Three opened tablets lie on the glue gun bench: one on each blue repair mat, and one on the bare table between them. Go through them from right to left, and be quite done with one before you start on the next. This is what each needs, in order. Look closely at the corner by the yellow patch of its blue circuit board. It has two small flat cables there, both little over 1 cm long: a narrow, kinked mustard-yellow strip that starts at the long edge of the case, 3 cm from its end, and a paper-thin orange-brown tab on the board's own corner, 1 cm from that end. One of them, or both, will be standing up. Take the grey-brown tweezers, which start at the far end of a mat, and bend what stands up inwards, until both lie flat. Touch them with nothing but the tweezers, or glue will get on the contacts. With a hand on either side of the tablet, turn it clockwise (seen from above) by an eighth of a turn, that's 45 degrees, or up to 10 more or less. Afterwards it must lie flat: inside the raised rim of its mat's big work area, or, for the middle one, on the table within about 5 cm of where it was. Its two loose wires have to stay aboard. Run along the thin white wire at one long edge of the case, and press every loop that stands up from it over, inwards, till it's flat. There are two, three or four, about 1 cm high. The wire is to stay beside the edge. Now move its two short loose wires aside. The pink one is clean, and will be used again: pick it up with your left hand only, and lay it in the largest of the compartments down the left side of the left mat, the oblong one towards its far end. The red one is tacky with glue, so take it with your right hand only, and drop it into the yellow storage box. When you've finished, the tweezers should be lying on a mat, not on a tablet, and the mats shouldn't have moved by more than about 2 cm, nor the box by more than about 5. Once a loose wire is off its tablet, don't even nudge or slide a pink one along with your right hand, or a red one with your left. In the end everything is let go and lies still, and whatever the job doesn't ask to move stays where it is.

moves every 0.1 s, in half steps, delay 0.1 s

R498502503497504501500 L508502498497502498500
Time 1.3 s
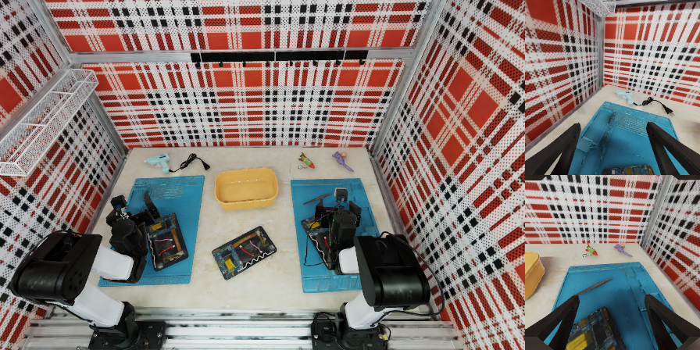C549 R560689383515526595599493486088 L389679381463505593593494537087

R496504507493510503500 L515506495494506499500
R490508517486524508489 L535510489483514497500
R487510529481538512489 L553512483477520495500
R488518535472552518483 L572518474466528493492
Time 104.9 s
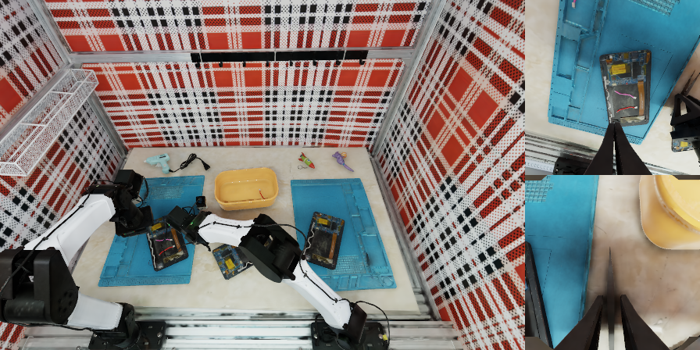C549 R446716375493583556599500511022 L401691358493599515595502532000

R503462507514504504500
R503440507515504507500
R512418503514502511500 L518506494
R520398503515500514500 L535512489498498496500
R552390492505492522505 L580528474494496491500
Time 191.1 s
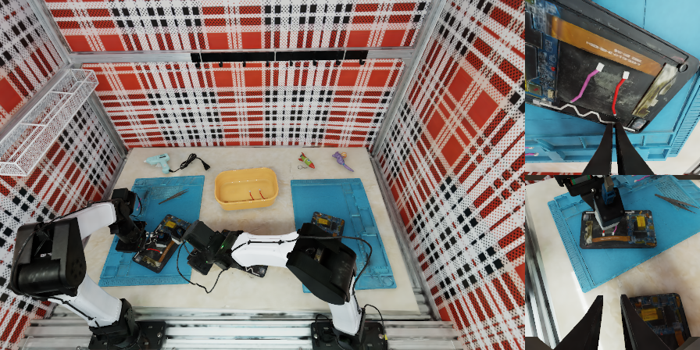C549 R443698342443577527543500591022 L392714354499600503493503400003

L505510503498504499500
L503498502503502499500
L502470501511502502500
L502444501520504503500
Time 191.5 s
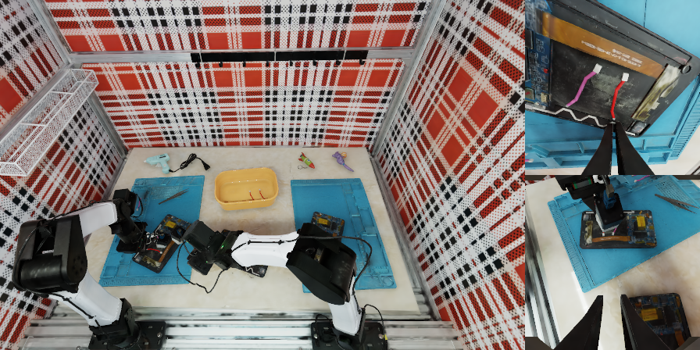C549 R443698342443577527543500591022 L392714353499600503493503400003

L502438501521504504500
L501448498517504503500
L504480490
L505500489
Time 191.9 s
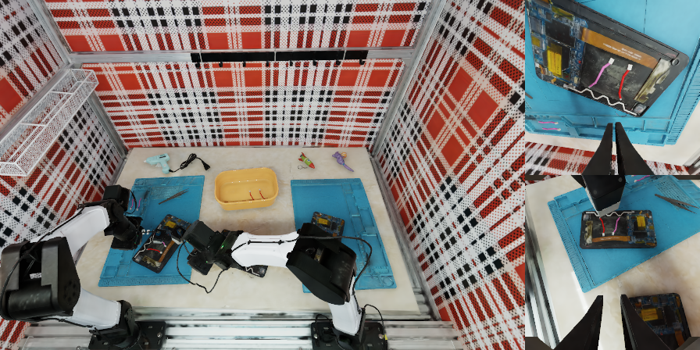C549 R443698342443577527543500591022 L392704355497599517492516402003

L504506490
L503506495
L503504495
L503504495
L502504497
L502504497
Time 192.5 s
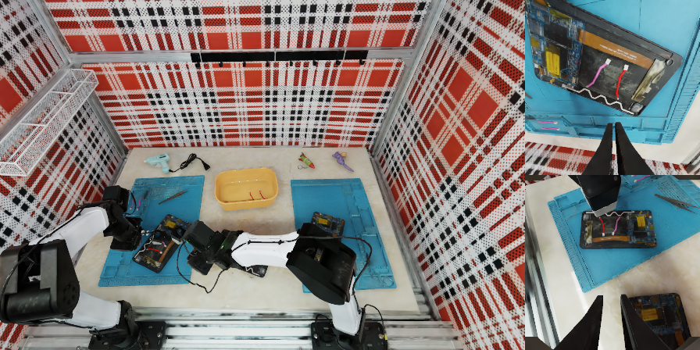C549 R443698342443577527543500591022 L392705354497599515492515401003

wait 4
L500498500
L500494500502500501500
L499484502504500500500
L499472502511500502500
L500456504515498502500
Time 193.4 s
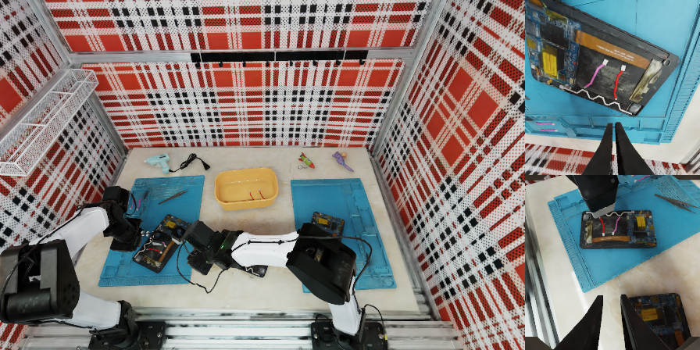C549 R443698342443577527543500591022 L392704353497599515492515401003

L499446506520496503500
L501448506515480502500
L505452508511466502500
L507458511504440498505
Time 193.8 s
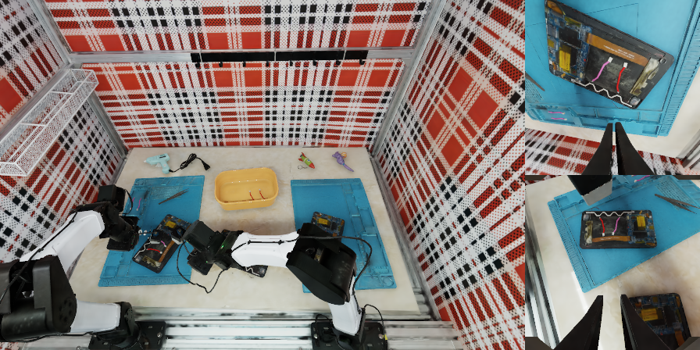C549 R443698342443577527543500591022 L393699353495598520496520402003

L507456519502420497505
L508462521500402496500
L509474515497390493500
L510484511495384492500
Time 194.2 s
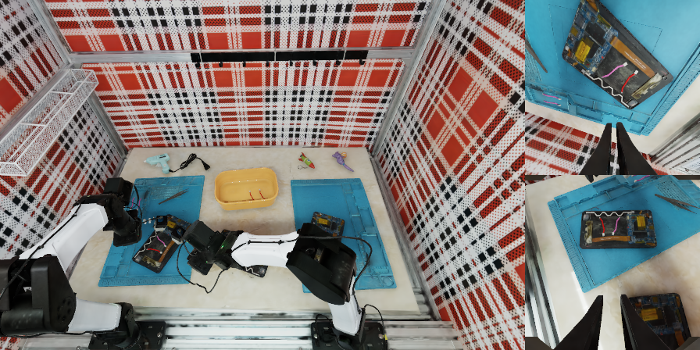C549 R443698342443577527543500591022 L396694355490598516533518407006

L508486510496382491500
L510488514499380490505
L512488515499380490505
L514488516502380489505
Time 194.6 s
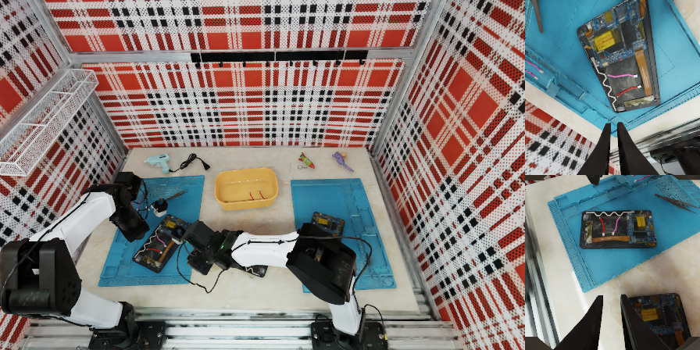C549 R443698342443577527543500591022 L397694356489599505577512438010

L516488517505382489500
L520490517507382488500
L523490516508382486500
L523490519511382486500
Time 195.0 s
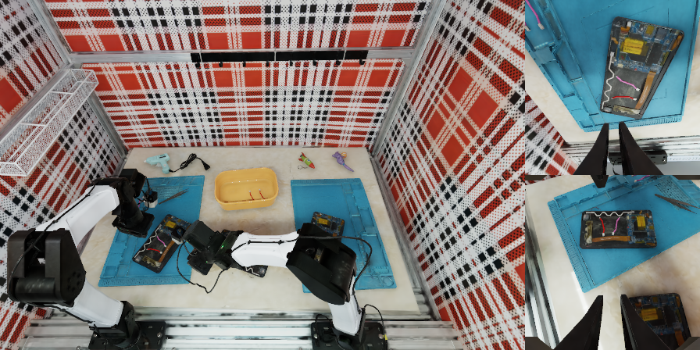C549 R443698342443577527543500591022 L399694356492600500599508487012

L524490522511382486500
L522500525513388487506
L523508528513392487506
L520532529514400490500
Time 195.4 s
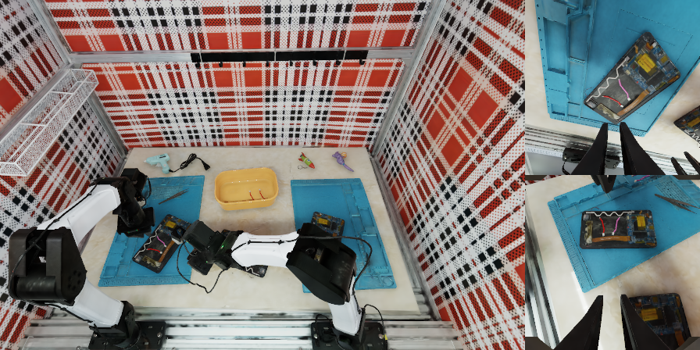C549 R443698342443577527543500591022 L402695357497600501592502540018

L517556522512406491500
L515568518511420493500
L512566526513428494500
L508546533515446498500
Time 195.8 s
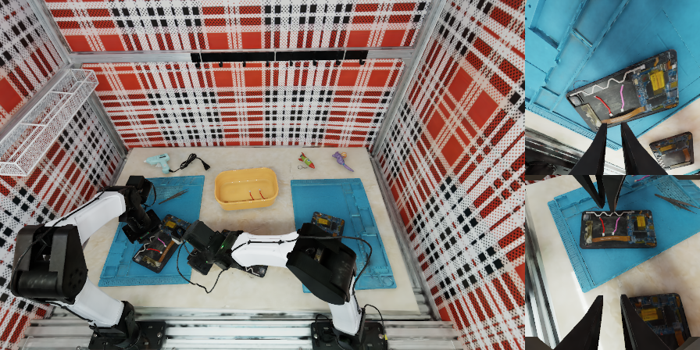C549 R443698342443577527543500591022 L405705356500600501569499572018

L507532535515458498500
L504514528513474498500
L501506522510484499500
L501502517507490500500
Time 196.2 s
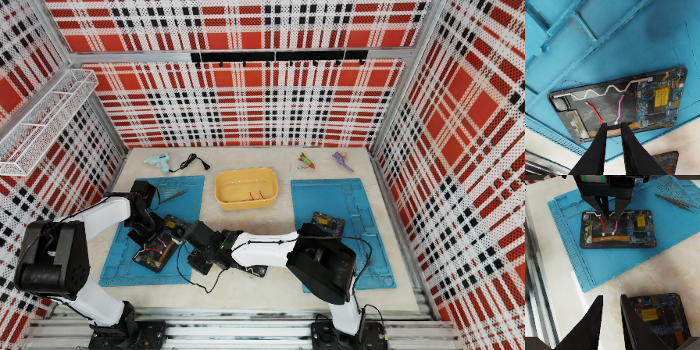C549 R443698342443577527543500591022 L405709359501600506558495581018

L500502512504494500500
L499502509504494500500
L500502507
L499502506
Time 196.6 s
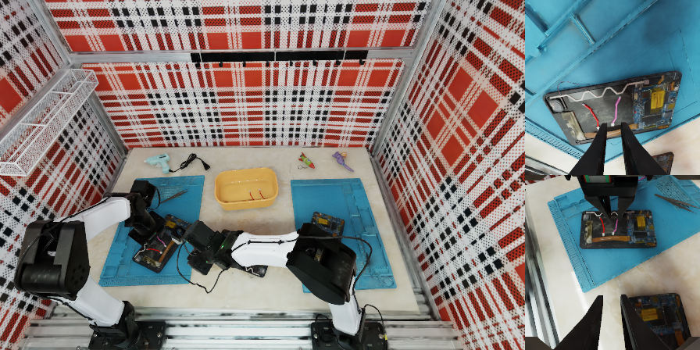C549 R443698342443577527543500591022 L406709360501600507556494583018

L500500504
hold
hold
hold
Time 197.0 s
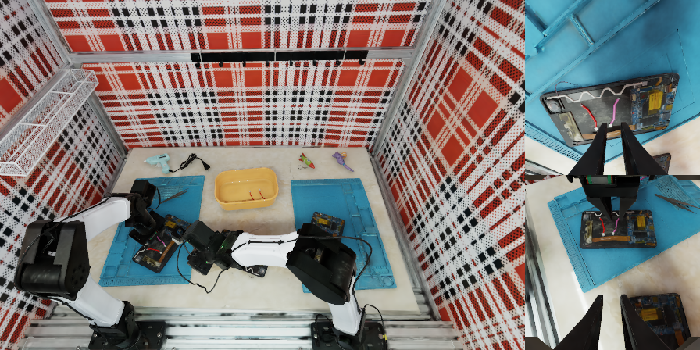C549 R443698342443577527543500591022 L406709361501600508555493583018

hold
L499506502496502502500
L499512502494502501500
L500522504492500502500
L499524509492500502500
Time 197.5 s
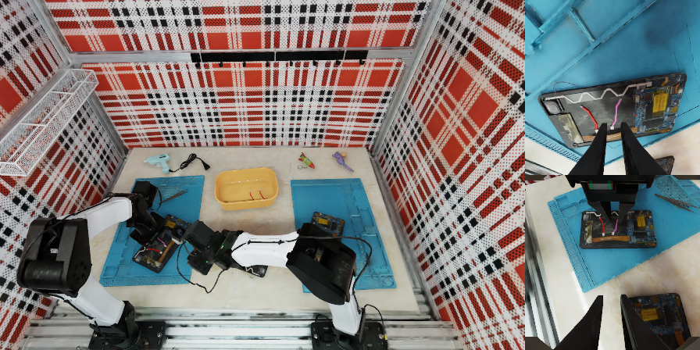C549 R443698342443577527543500591022 L406712360500600504555496583018

L500522512492500502500
L499518516494500501500
L500514519497500501500
L499522513494500501500
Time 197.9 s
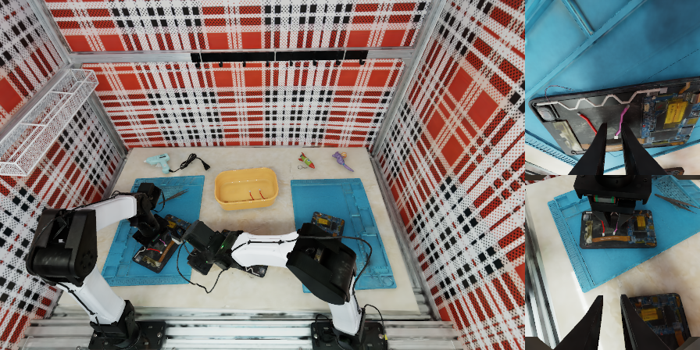C549 R443698342443577527543500591022 L406715359500600498555501583018

L499520509
L499518509
L499518509
L499518509502500501500
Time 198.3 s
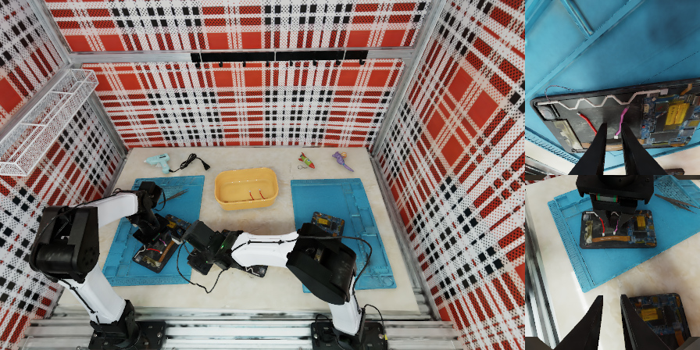C549 R443698342443577527543500591022 L406715359500600496555503583018

L499518509502500501495
L499518509502500501495
L498518508502500501495
L497518505502500501495
L497518505500500500495
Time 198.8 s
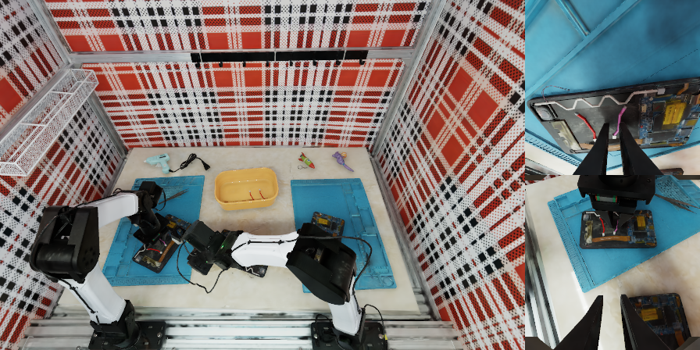C549 R443698342443577527543500591022 L406715360500600498556502583010

L496518502499500502495
L496518500499500502495
L494518499
L493518496
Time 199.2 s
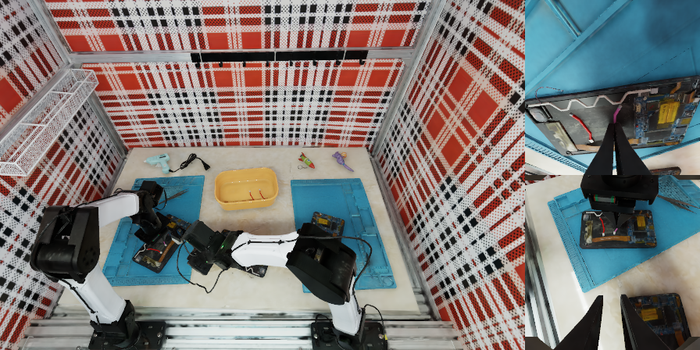C549 R443698342443577527543500591022 L407715361500600499556501583000

L493518496
L493518496
L493514496
L493510496
L492496498503500502500
L490484496509500501500
L491466499513500501500
L490448501519500500500
L482436506521498501500
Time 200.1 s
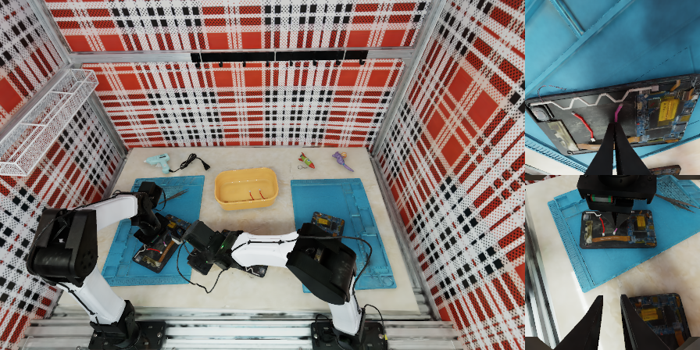C549 R443698342443577527543500591022 L407714361501600502556498583000

L475436503519498500500
L471452498511500502500
L470468496
L480480495
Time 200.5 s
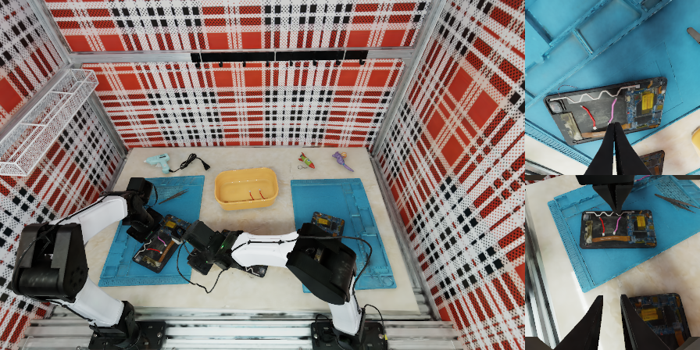C549 R443698342443577527543500591022 L404706362501599511554491583000

L487482499
L492480505
L494480506
L494480506
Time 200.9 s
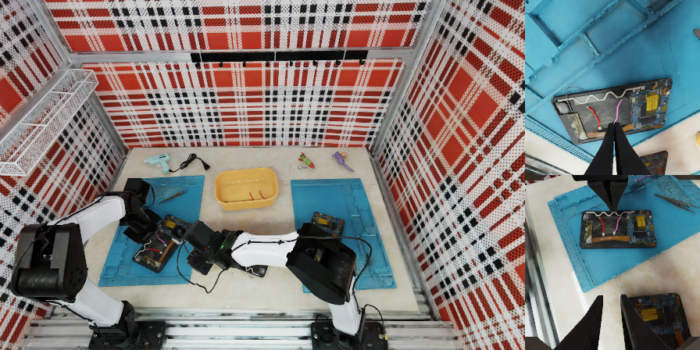C549 R443698342443577527543500591022 L403706361500600509555492583000

L495480509
L496484510
L498490508
hold
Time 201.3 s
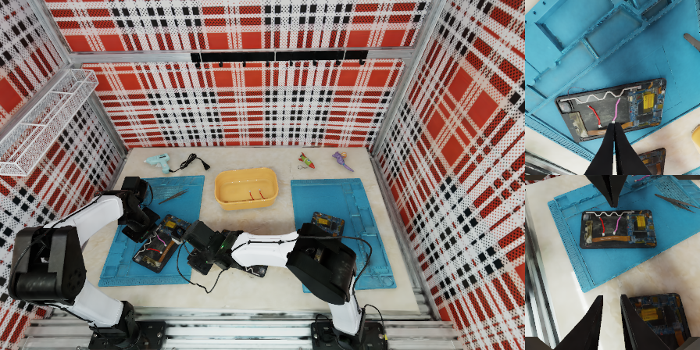C549 R443698342443577527543500591022 L402704362500599511556490582000

hold
hold
L502504501500500500507
L504508500498500499507
L510518499496500500511
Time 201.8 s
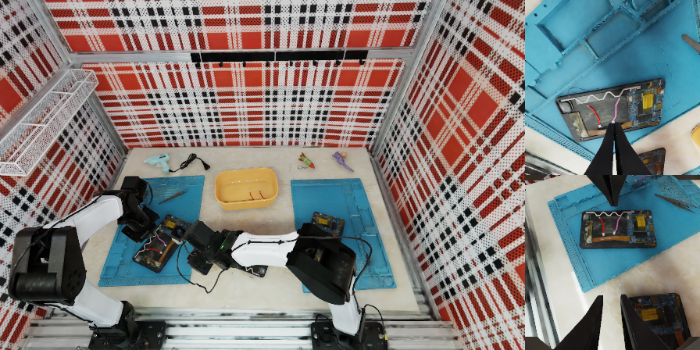C549 R443698342443577527543500591022 L402704362500599512556490582003

L515528498493500500508
L520538498491500499512
L524546496488498500508
L519548495488498500506
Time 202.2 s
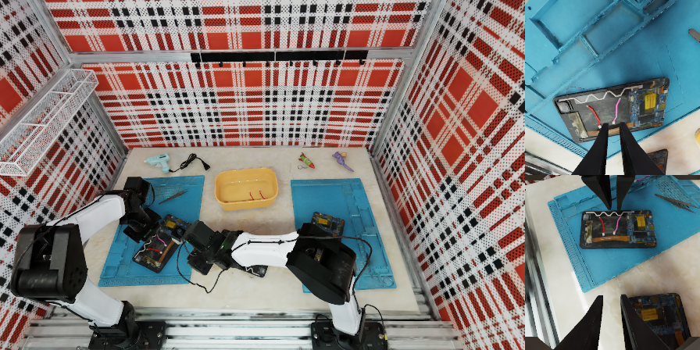C549 R443698342443577527543500591022 L403706361500600509556492582016

L514548497487496502500
L508546495487496502500
L506542494487496502500
L507536497488498500500
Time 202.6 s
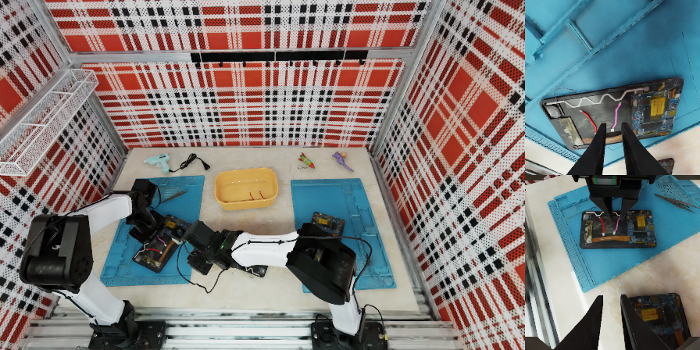C549 R443698342443577527543500591022 L405711361500600504556497583020

L506532499491498499500
L506526499493498500500
L506524499494498499500
L506520499
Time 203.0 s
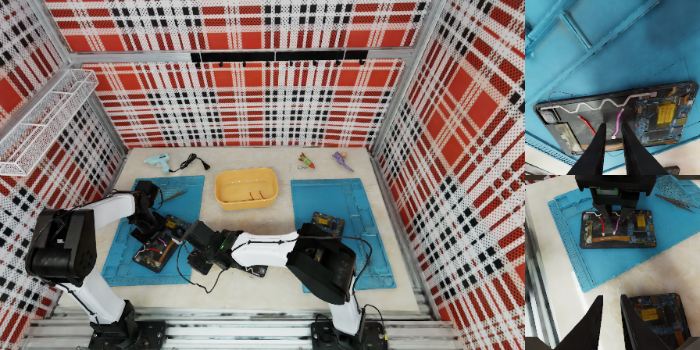C549 R443698342443577527543500591022 L404714361499600501556499583020

L506518499
L507516497
L507514497
L505512496
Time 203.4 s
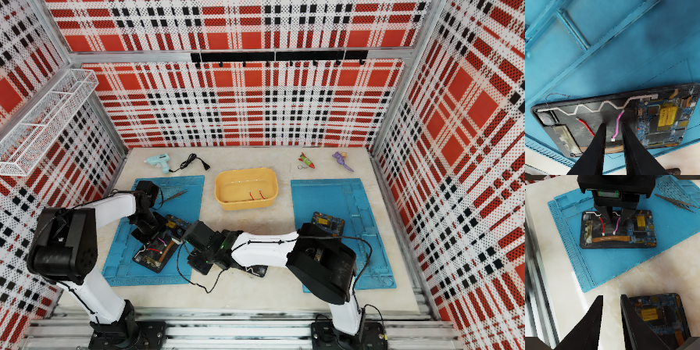C549 R443698342443577527543500591022 L404715361499600500556500583020

L507508497
L506504499
L504502498
L504502498
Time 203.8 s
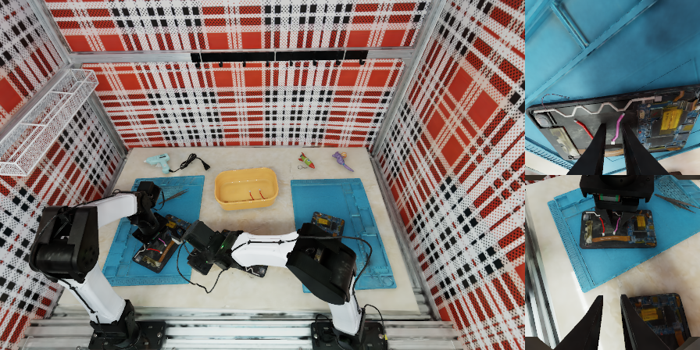C549 R443698342443577527543500591022 L405716361499600500555501583020

L504502498
L504502498
L502502497
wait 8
L499504497499502502495
L501504498499502502495
L501504498500500500495
L500504500500500500495
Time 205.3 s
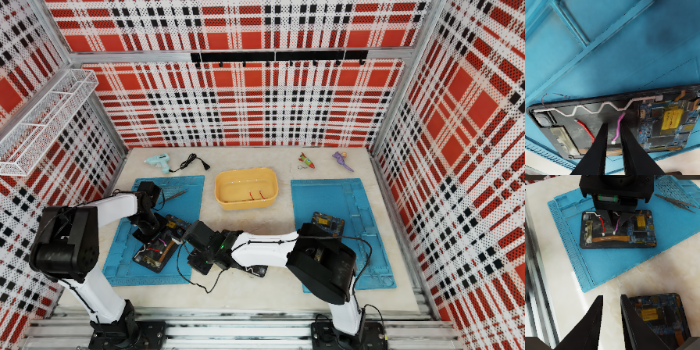C549 R443698342443577527543500591022 L405716361499600499555501583015

L500504500500500500495
L500504500500500500495
L500504500500500500495
L500504500500500500495
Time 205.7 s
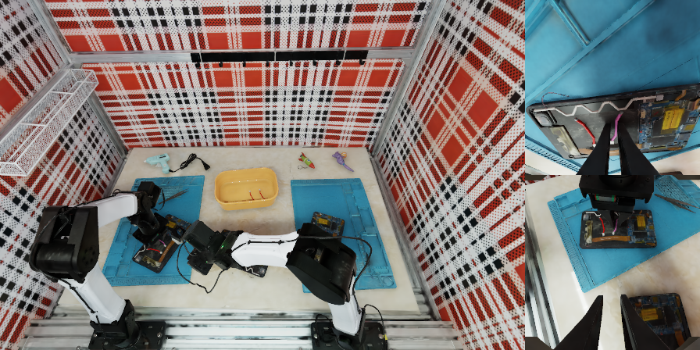C549 R443698342443577527543500591022 L405716361499600499555501583005

L499504502500500500495
L499504502
L499504502
L499504502
L499504502
L499504502502500501508
L500504500
L500504500
L499504497
L499504497
L499504497
L501504498
L501504498
L501500498
L499498497
L499486497
L501476498
L499460502
L498444503
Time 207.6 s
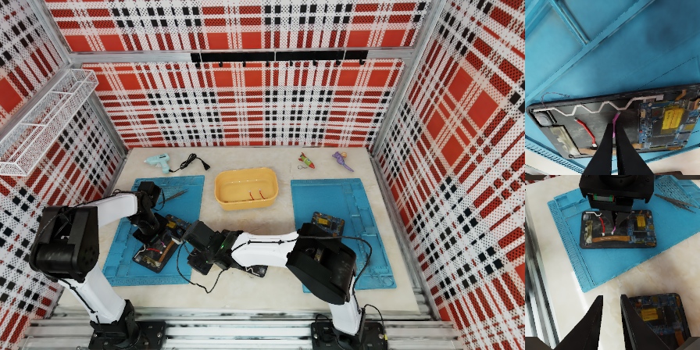C549 R443698342443577527543500591022 L405716361500600499555501583002

L493432512
L486424519
L482432517
L483442513
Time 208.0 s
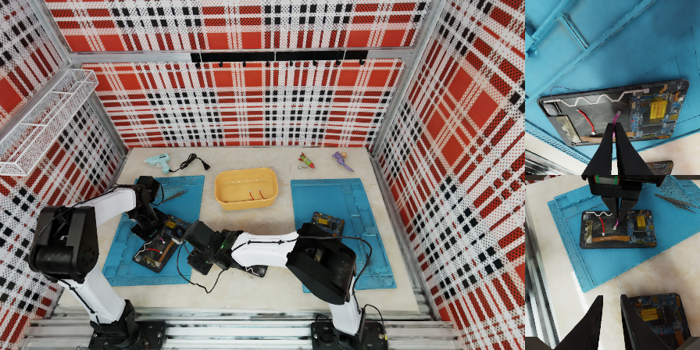C549 R443698342443577527543500591022 L405709364500600498555501583002

L483456504
L488464500
L491470499
L492470502
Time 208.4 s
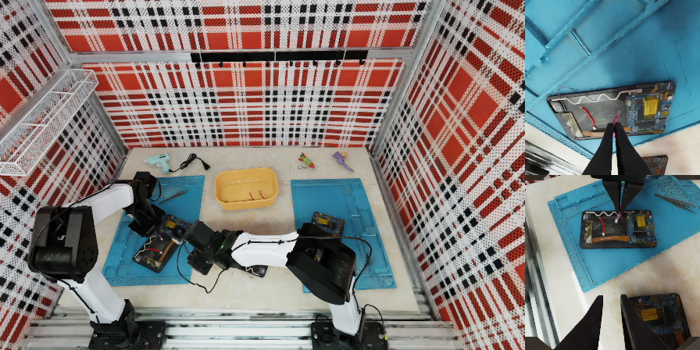C549 R443698342443577527543500591022 L404707364500600497555502583002

L491470504
L491470504
L492474505
L495480504
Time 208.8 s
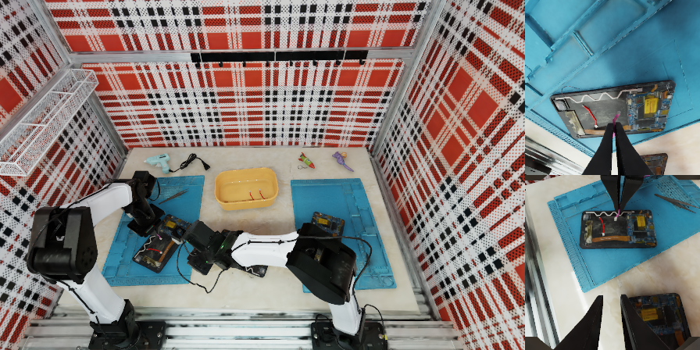C549 R443698342443577527543500591022 L404705364500600499555501583002

L496490502
hold
hold
hold
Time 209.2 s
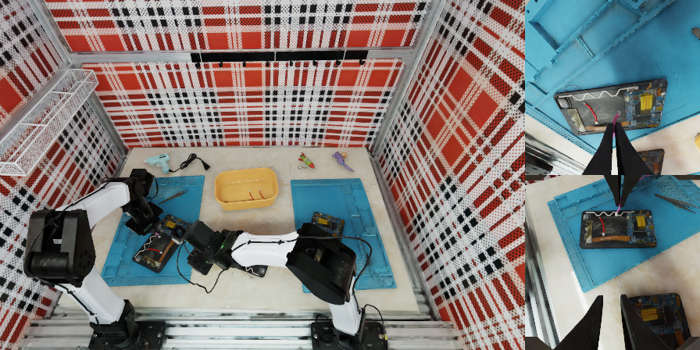C549 R443698342443577527543500591022 L403704364500600499556500583002

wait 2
L499498502
L499492502502500501500
R486502503500498500500 L499480502507500500500
R471506508500494500500 L500470500510500499500
R432512519500490500500 L497460505514504499500
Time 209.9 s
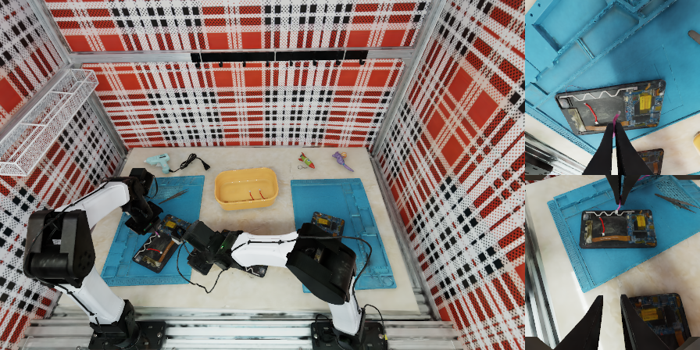C549 R442699342443578527542500591022 L403701365500600502555498583002

R398512529501484503500 L493458507512506500500
R373508535501478503500 L469464535506522501500
R370508532502476501500 L447468564503538502500
R377508528500474500500 L421482594498558503500
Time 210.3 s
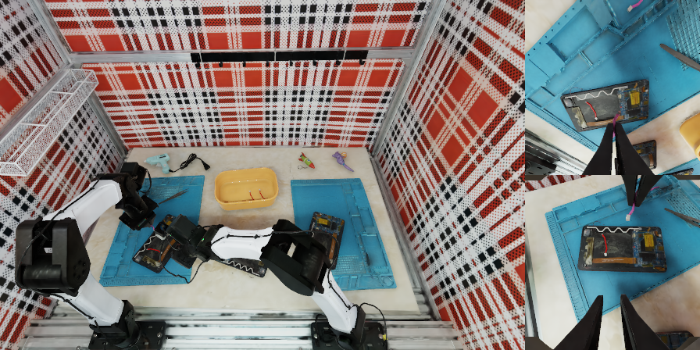C549 R423701349440576524536499593022 L398692370499599510561492579002

R388514522499476497500 L410504604490574505500
R413526512496478495500 L409520606487584506500
R431540505495480492500 L411522603487590506500
R462544493494484491500 L426532586488582504500
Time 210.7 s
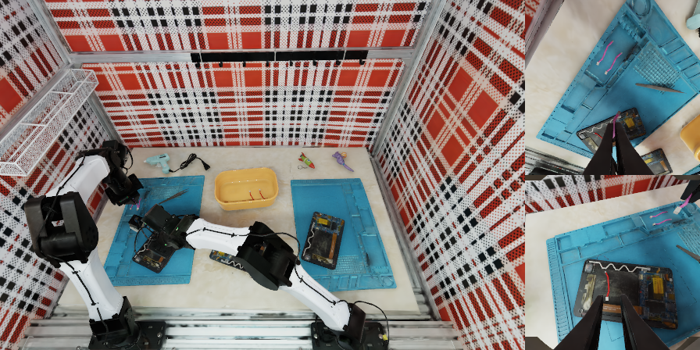C549 R404702356436574520528498596022 L381691391497599510583497556002

R477538491495486492500 L438542570488574504500
R494526487495490492500 L464570539486556501500
R496508488498492496500 L479590522486542501500
R496502491 L490598513487530499500
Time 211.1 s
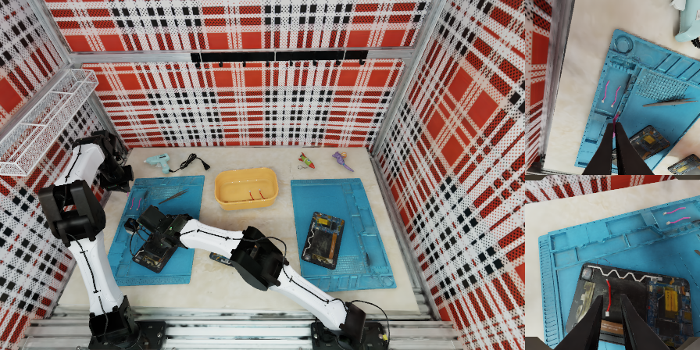C549 R402707356438577517525499597022 L372697401496600507596501529002

R496500491 L491598515492522498500
R495498492 L492588516495514497500
R494498491 L494578513495508497500
R494498494 L499570509493506496500
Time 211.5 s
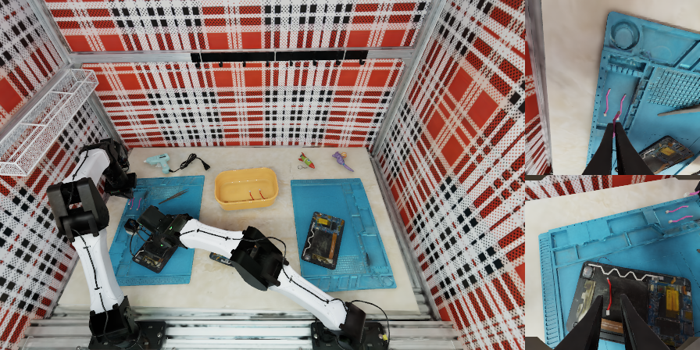C549 R402707355438577516524499597022 L370707403497600504598502521002

R496502495 L504566505490504496500
R499506494 L504558505491502495509
R500508496 L503550507493502496500
R500506496 L505540503495502497514
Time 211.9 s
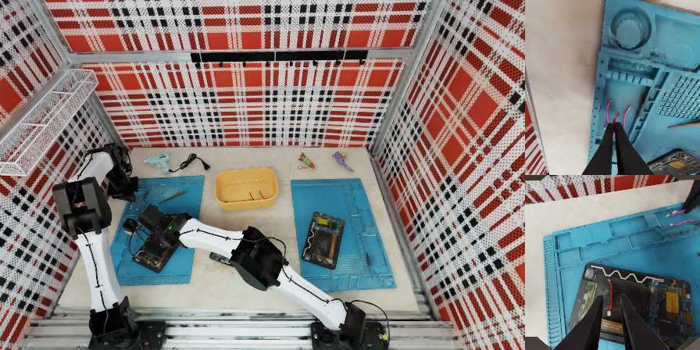C549 R402707355438577515522499597022 L370713403498600501598502520002

R499504497 L506534501495500497506
L506526499
L507518500498500496500
L506498499501500498500
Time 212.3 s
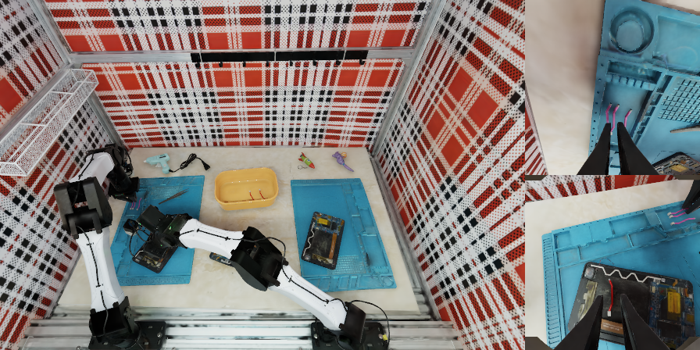C549 R402707355438577515522499597022 L370713404497600501598502520008

L507478497506500499500
L507456497512500500500
L508434498515500502500
L505432503518500502500
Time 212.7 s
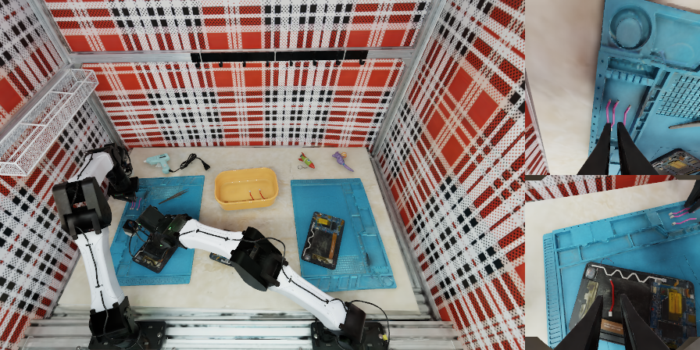C549 R402707354438577515522499598022 L370711403497600502598502520008

L505448508515500502500
L506478501507500500500
L506502499
L507510497
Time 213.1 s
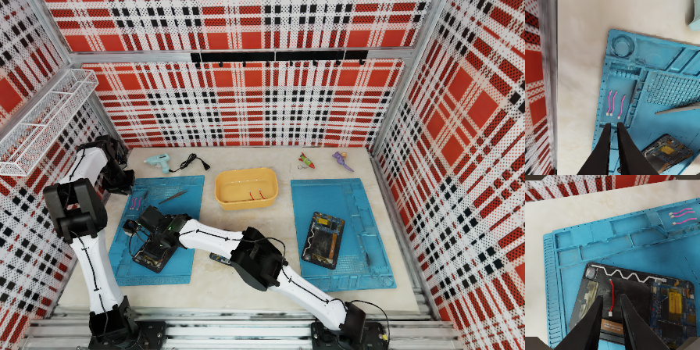C549 R402707354438577515522499598022 L370701404495599509598503520008

L507510497
L507510497
L507510497
L506506499
L506502501
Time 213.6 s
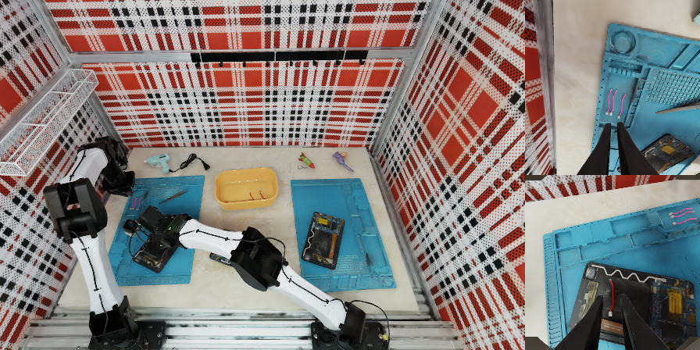C549 R402707354438577515522499598022 L370703402496600507598503520008

L504498505
L504498505
L502496504
L502494504
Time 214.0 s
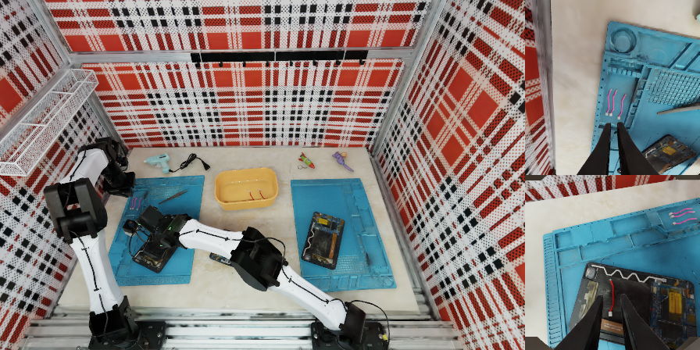C549 R402707354438577515522499598022 L370703403496600507598503520008

L503496502
L502496501
L502496501
L500496500
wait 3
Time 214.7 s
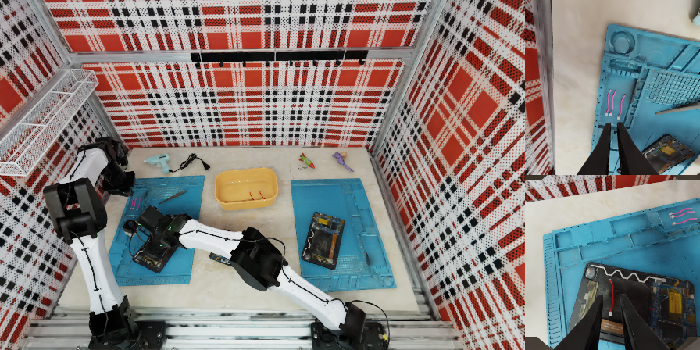C549 R402707354438577515522499598022 L370703403496600508598502520008

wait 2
R501504503
R499506502
R498512503
R497518505499500497500
R497520505
